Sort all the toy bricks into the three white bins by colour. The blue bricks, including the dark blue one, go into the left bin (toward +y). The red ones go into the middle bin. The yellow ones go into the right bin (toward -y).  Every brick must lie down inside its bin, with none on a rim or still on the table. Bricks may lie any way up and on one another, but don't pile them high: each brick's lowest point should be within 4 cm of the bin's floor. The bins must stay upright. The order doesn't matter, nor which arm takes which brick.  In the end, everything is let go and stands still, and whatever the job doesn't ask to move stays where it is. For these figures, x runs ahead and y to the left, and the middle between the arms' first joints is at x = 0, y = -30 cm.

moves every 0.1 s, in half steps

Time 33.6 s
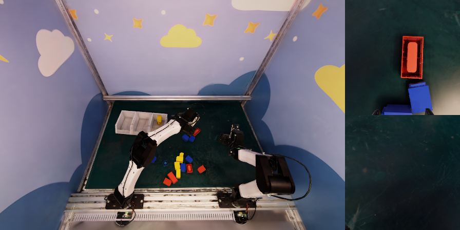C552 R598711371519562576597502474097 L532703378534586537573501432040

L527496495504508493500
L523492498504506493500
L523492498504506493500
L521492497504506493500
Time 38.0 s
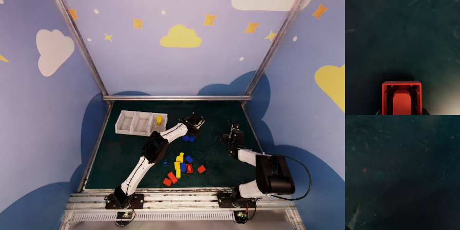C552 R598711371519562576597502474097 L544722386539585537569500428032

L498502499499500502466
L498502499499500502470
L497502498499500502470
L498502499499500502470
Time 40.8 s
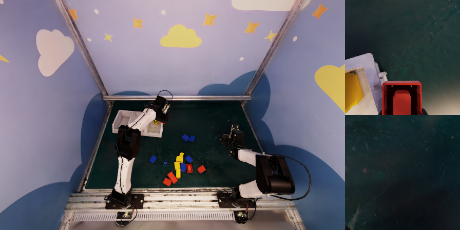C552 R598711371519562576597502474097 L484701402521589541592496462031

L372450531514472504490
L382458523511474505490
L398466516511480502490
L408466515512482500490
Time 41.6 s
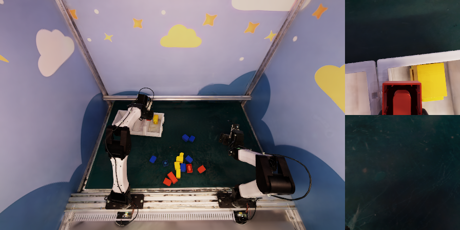C552 R598711371519562576597502474097 L458702407514587547598495478031

L407530520513478506490
L406546519511474509490
L408560515509474513490
L431558501500478512490
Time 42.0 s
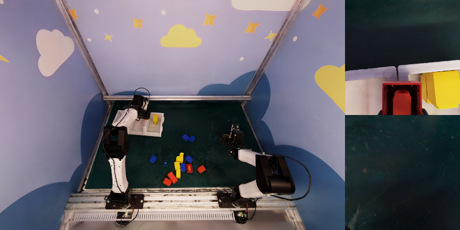C552 R598711371519562576597502474097 L453702410515584552598494482031

L500500500500500500490
L500500500500500500490
hold
L490502501
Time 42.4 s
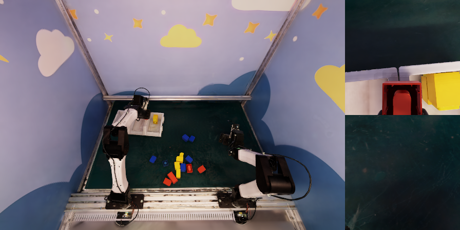C552 R598711371519562576597502474097 L453702410515584552598494482031

L494502499
L496502500
L492474497
L488446497
L462438488500494504490
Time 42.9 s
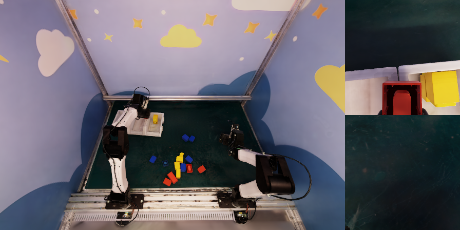C552 R598711371519562576597502474097 L453699411515584552598494482031

L437440480501492506490
L419478471499488506490
L415492470502486508490
L435516483505488508490
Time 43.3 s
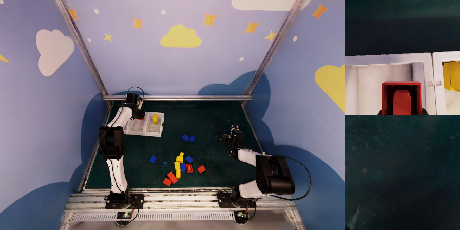C552 R598711371519562576597502474097 L442700407510587548599496488031

L457532501508490510490
L475534517514492508490
L483536527515494507490
L486542526511494505490
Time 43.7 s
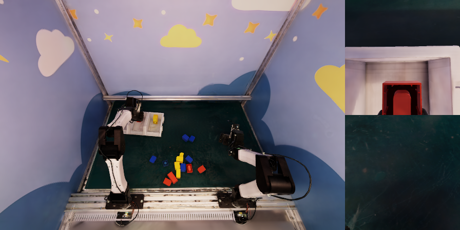C552 R598711371519562576597502474097 L439707408506586550599499490031

L489534521507494504490
L490530515505494503490
L493524512506496501490
L493522512506496501490
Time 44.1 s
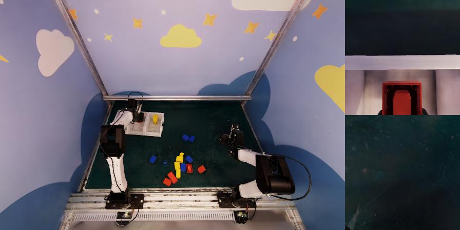C552 R598711371519562576597502474097 L438711410505586551600500491031

L495526508
L496526507
L496524507
L494522506
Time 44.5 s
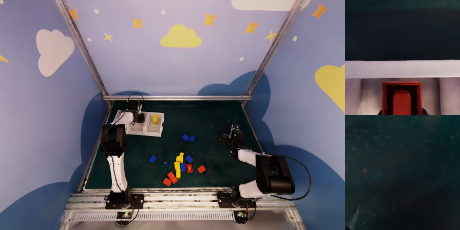C552 R598711371519562576597502474097 L438714411505586551600500491031

L494522506
L495516504
L494512501
L496508500
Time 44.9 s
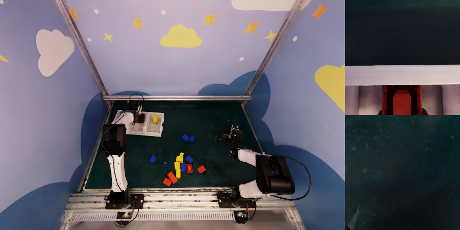C552 R598711371519562576597502474097 L438716412505585552600500491031

L496506500
L496506500
L494508499
L494506499
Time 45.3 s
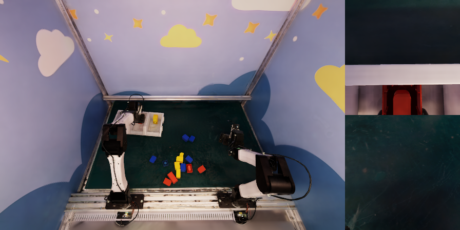C552 R598711371519562576597502474097 L438717412504585552600500491031

hold
L499496502
L501494503
L500496500
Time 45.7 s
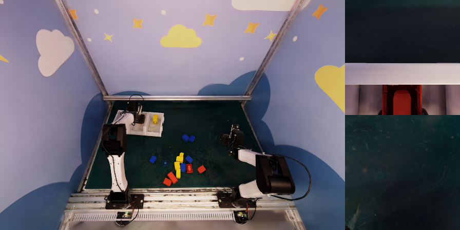C552 R598711371519562576597502474097 L438717412504585552600501492031

hold
hold
hold
L500496500
L500496500
hold
L500496500
hold
L500496500
L500496500
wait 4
L500494500500500500514
L500494500500500500509
L498466492497500501508
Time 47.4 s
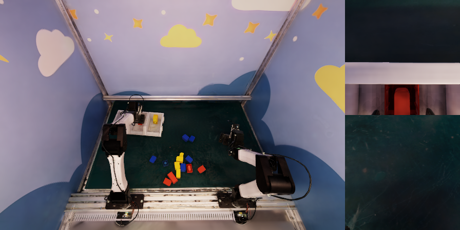C552 R598711371519562576597502474097 L438718411504585552600501492040

L497440482
L492410479493500500500
L488382481494500501500
L481376481493500500500
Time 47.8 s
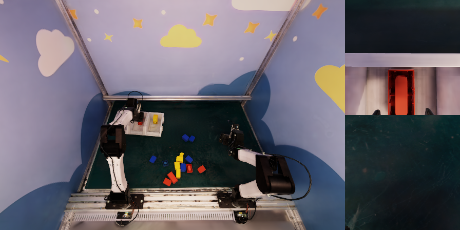C552 R598711371519562576597502474097 L437707410504587549600500492040

L472390469487500501500
L456412461482500503500
L448426458479502503500
L437444461478502501500
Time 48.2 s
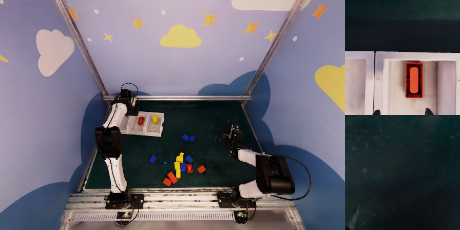C552 R598711371519562576597502474097 L431690408501589546600502494040

L430462468478504501500
L426500475475504499500
L426534482471506498500
L432566484467508496500
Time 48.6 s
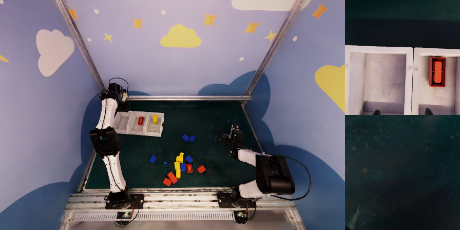C552 R598711371519562576597502474097 L417683407499591543600503496040

L436576489470508495500
L451584491473508495500
L464588497476508497500
L481596500482508496500
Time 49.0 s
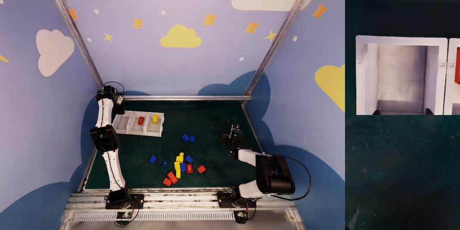C552 R598711371519562576597502474097 L408693407499595533600503495040

L492602505484506495500
L497604508489506495500
L497606512493504496500
L499590509495504497500
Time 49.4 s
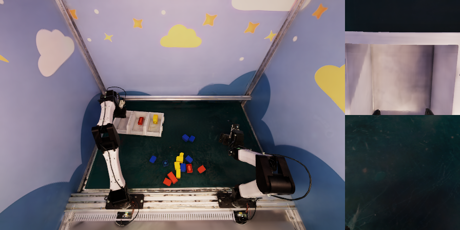C552 R598711371519562576597502474097 L407705407500596528600502493040

L508578510
L515568510
L519558507
L522542502
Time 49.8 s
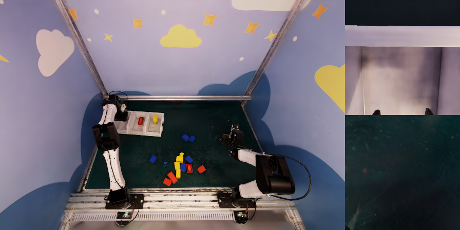C552 R598711371519562576597502474097 L408713407501596527600501493040

L528522504
L531514500
L527504498
L529502495
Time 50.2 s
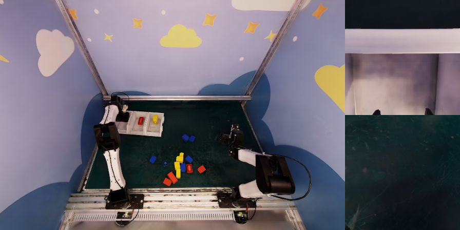C552 R598711371519562576597502474097 L409715407500596527600502493040

L536502492
L541502490
L546504491497502493500
L546504491495502492500
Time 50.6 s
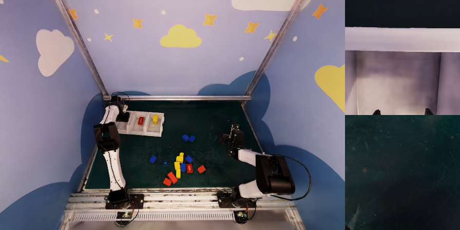C552 R598711371519562576597502474097 L409715407497596529600505494039

L547506489495504492500
L546506491496504491500
L546506491495504490500
L547506489495506490500
